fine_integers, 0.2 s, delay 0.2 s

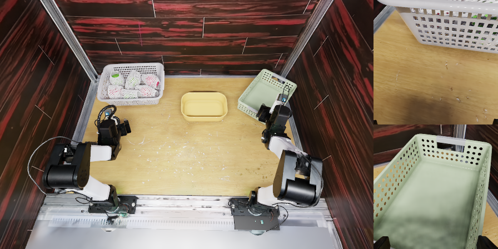R 416 -407 150, 88 -26 -40, -31 -95 -7, 73. L 378 349 68, 84 26 -48, 27 -96 -5, 89. Camera -102 -33 916, 49 2 -87, 2 -100 -2
41582,-40682,15046,24918,-4523,16529,7261,37839,34896,6849,-25299,-3098,-14950,8860

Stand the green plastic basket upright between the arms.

44987,-46125,13539,26472,-7091,11973,5731,37839,34896,6850,-25298,-3098,-14950,8860
